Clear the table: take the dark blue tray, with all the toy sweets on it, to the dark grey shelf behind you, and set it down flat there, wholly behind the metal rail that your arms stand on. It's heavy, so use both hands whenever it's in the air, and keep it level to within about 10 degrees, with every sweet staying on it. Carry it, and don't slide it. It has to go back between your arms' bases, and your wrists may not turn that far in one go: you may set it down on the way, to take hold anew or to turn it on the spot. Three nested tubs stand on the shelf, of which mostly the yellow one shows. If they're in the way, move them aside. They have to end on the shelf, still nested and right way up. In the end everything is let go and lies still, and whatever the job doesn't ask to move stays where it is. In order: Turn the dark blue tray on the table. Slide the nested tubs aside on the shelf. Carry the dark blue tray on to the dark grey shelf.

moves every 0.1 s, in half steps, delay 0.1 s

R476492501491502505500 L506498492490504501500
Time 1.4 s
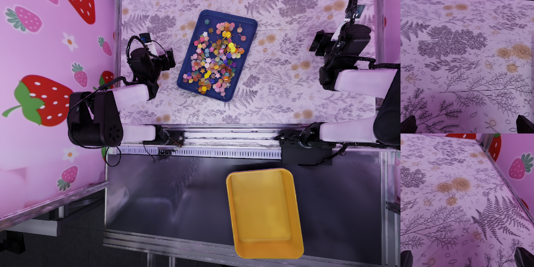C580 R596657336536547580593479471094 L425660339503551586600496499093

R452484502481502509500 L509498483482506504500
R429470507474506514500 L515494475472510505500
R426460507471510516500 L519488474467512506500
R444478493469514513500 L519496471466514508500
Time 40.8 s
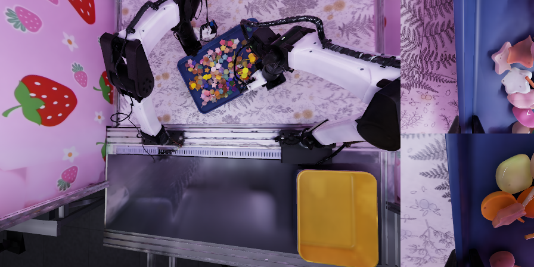C580 R533661299501600503456498590011 L462663336504600496543495410011

R497506500 L503500509
R497508500 L501500507
R497506500 L501500507
R497506500 L503500506
R499506499 L501502504
R499506499 L503502503
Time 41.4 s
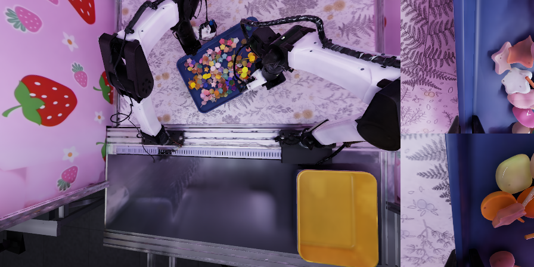C580 R533661300501600504456497590011 L462663336503600497543496410011

R500506497 L503502503
R500506497 L504502502
R502504496 L503502500
R502502496 L504502499
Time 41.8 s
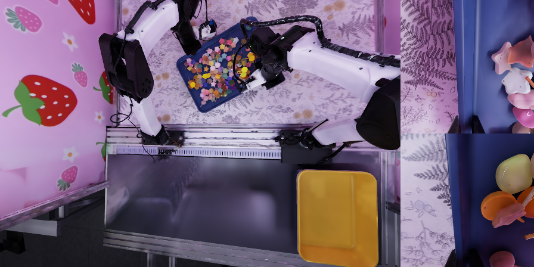C580 R533661300501600504456497590011 L461663337503600498543497410011

R502502496 L504500499
R502502496 L504500499
R502500496 L504498499
R502500496 L503498497
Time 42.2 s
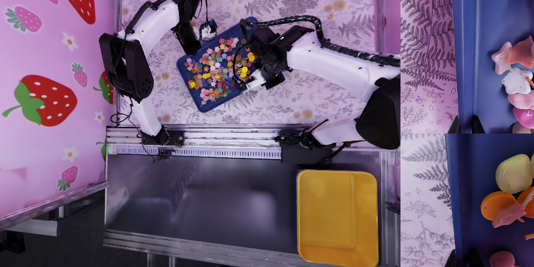C580 R533661300501600504457497590011 L461663337502600498543498410011

R502500496 L503498497
R502500496 L503498497
R500496480 L503494483
R501490466 L504490469
R500482439499504501490 L506480448499504499490
R502476418499508501490 L511472437499508499490
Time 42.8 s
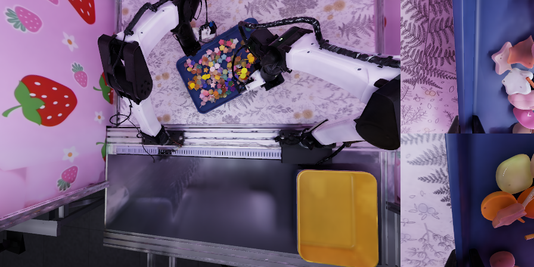C580 R532661297501600503457498590011 L461662334502600499543498410011

R504474405500514500490 L517472434497512497490
R500476404500516500490 L519476438497514497490
R499482409500516500490 L518484441494514497490
R498490411500518500490 L520492445494516497490
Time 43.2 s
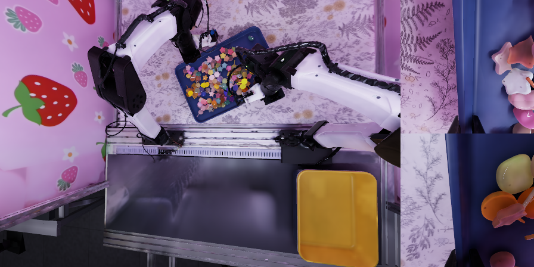C580 R531656280501600503464498593011 L463657323501600499535499406011

R497494412501520501490 L522496448494518497490
R494496409501520501490 L522498448494518497490
R497498436501516501490 L518500461494514497490
R496502438501516501490 L518502464494514497490
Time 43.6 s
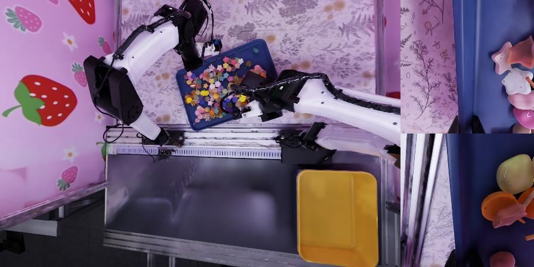C580 R529654267502600503473498596011 L466655316501600499525499403011

R492504433501516501490 L518506461494514497490
R489506419501520501490 L521506452494518497490
R493504438501516501490 L518506461494512497490
R494506439503516503490 L519506462496512498490
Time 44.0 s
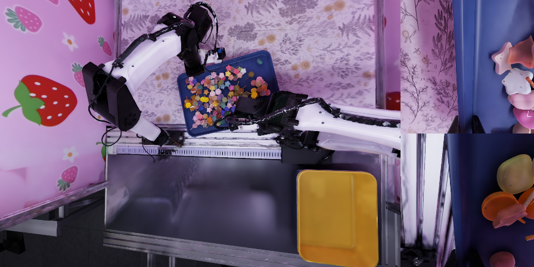C580 R527654256502600503482498598011 L468655311502600499517499401011

R492506433503516503490 L521508458494514500490
R488506420503520503490 L522508448494516500490
R490504440501514504490 L517506459494512500490
R489504442501514504490 L511508456494510500490
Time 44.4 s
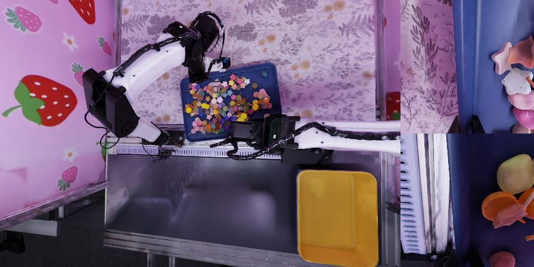C580 R526654243503600503492497600011 L473655304502600500507500400011

R483504436501512504490 L510508452494510500490
R479502420501516504490 L509508439493512501490
R479500437500512506490 L503506451493508501490
R482498437500510506490 L499506443491506503490
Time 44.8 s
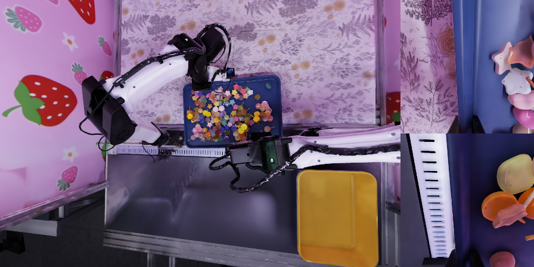C580 R525655233505600504499496600011 L476655297503600501500501400011

R483498430498506507490 L496510435491504503490
R482498415498506507490 L495510419491504503490
R483496433497504508490 L492508433490502504490
R483494433497504508490 L489510430489500505490
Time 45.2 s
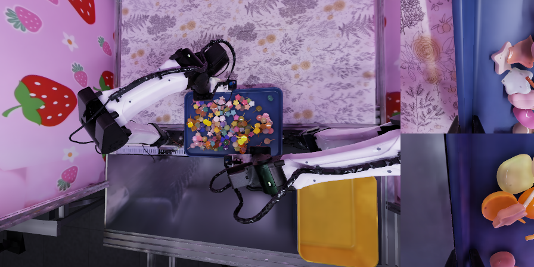C580 R524655222506600506502494600011 L477655287505600502497502400011

R485494426496500510490 L485512423489498505490
R482494412496500510490 L483512406489498505490
R482492429496500510490 L481510422488496508490
R479492429495502513490 L481510425488498508490
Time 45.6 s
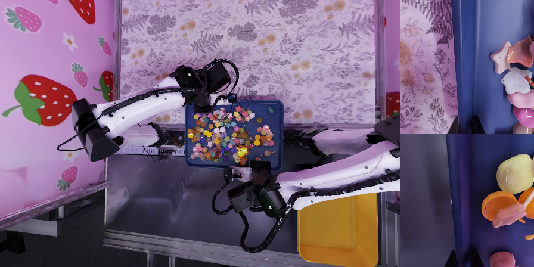C580 R524655210507600506502494600011 L478655275506600502496502400011

R479492423494500511490 L481512419488496508490
R477492409494500511490 L477514403488496508490
R476490429494500511490 L476512423490496510490
R476490429495500513490 L476512423488496511490
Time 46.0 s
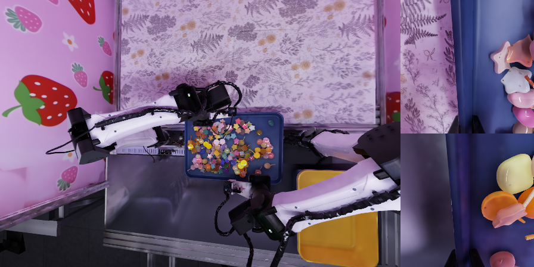C580 R524655199507600506502494600011 L477656264507600502496502400011

R476490423495500513490 L477510420488496511490
R474490409495500513490 L474512406488496511490
R473492429494500514490 L472512424490496512490
R473490429494500514490 L471512423490494512490
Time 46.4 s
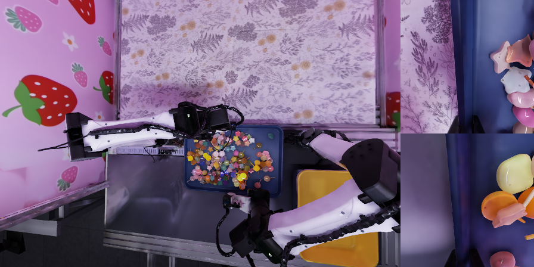C580 R523655187507600506502494600011 L477656252507600502495502400011

R475490424495500513490 L471510420490494512490
R470488407494500514490 L468510406491496514490
R469490430495500515490 L471510426490496515490
R475490433497500514490 L473510429491494514490
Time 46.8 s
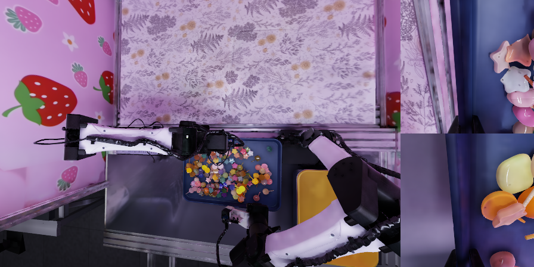C580 R522655175507600506502494600011 L475656240508600501495501400011

R478490427495500513490 L475510424493494513490
R474490412497500514490 L473510410494496514490
R475490433497500514490 L475510430493494515490
R478496433498502513490 L479514432495494515490
